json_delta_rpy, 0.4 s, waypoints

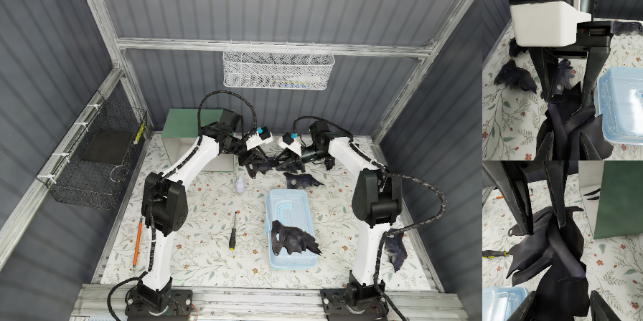R 432 -95 173, 2 88 -48, 99 -10 -14, 45. L 428 -30 218, 8 -82 -57, -100 -9 -1, 21. Camera -114 58 877, 62 -1 -78, -1 -100 1

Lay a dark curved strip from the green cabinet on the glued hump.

{"right": {"position": {"x": -0.4, "y": 0.5, "z": -1.0}, "rotation": {"roll": 0.3, "pitch": -0.3, "yaw": 0.0}, "grip": 0.38}, "left": {"position": {"x": -0.3, "y": 0.2, "z": -8.2}, "rotation": {"roll": 1.0, "pitch": 0.5, "yaw": 0.9}}}
